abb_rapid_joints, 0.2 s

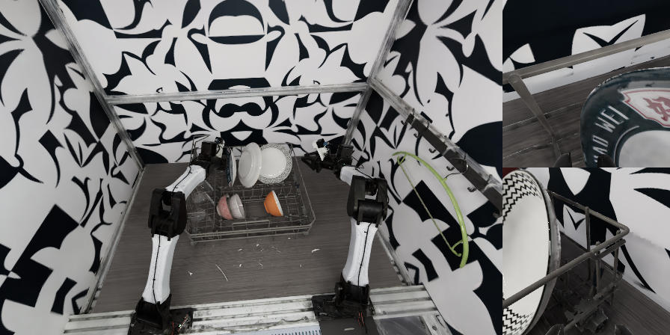R joints -13 132 97 6 -62 -24, 587 -303 150, 62 75 -23, 76 -65 -4, 27. L joints -15 138 119 -16 4 -1, 633 101 121, 74 -30 -60, -34 -94 5, 14. Camera -125 10 862, 68 -5 -73, -8 -100 -1
T_ROB_R: MoveAbsJ [-13.5,131.8,97.2,5.7,-61.7,-23.8], vmax, fine, tool0;
T_ROB_R: g_MoveTo 26.7;
T_ROB_L: MoveAbsJ [-14.8,138.4,119.4,-15.8,4.0,-1.1], vmax, fine, tool0;
T_ROB_L: g_MoveTo 14.3;

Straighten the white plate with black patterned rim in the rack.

T_ROB_R: g_MoveTo 25.8;
T_ROB_L: MoveAbsJ [-15.2,135.4,116.8,-20.3,4.1,-2.5], vmax, fine, tool0;
T_ROB_L: g_MoveTo 0.0;
